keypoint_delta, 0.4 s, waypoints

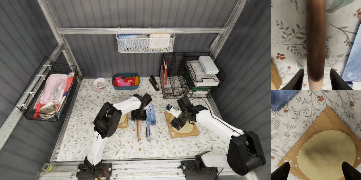R 275 799 386, -10 96 27, 68 -13 72, 88. L 19 858 421, -1 100 -1, 100 1 0, 46. Camera 882, -1 77 63, 100 1 0

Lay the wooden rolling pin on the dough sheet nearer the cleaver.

R500500500499500499499501499 L497505498498500500507501499
